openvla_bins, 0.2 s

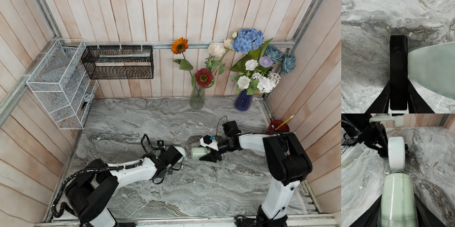R 149 195 914, -86 35 37, -2 -76 65, 56. L -44 250 895, -3 19 98, 100 -3 3, 30. Camera 883, -1 -64 -77

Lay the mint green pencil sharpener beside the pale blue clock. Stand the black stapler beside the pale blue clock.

128 128 128 128 128 128 44 128 128 128 128 128 128 0
